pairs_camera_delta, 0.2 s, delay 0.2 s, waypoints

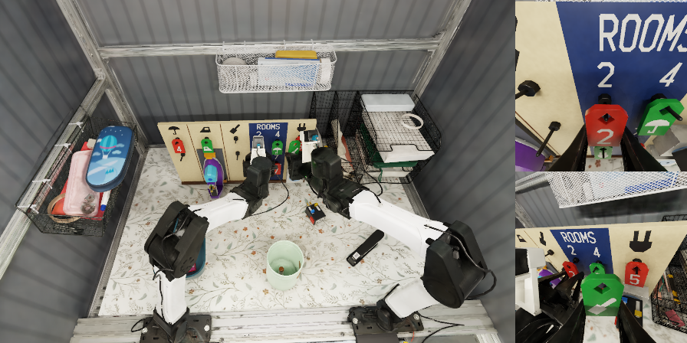R 114 -53 824, -37 -51 78, 93 -16 34, 35. L 4 -65 906, -1 -68 74, 100 -2 0, 36. Camera 900, -2 -61 -79

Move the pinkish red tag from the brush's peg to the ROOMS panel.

R: position x=-1 y=+0 z=+0 rotation rx=+0.1 ry=+0.3 rz=+0.2 grip=-35 | L: position x=-1 y=-3 z=+6 rotation rx=-0.2 ry=-0.8 rz=+0.5 grip=-36
